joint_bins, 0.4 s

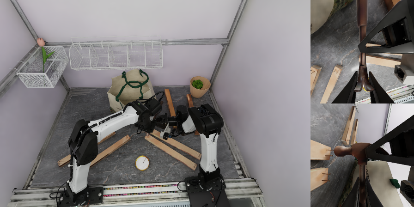R joints 12 119 41 63 -73 -102, 335 -70 102, 8 99 -8, 5 7 100, 13. L joints -52 116 101 -62 -5 -23, 282 -34 123, 20 -11 -97, -48 -88 1, 23. Camera -135 -24 855, 63 -7 -77, -10 -99 2

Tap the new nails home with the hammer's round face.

128 132 124 116 134 120 0 127 133 125 126 129 125 0
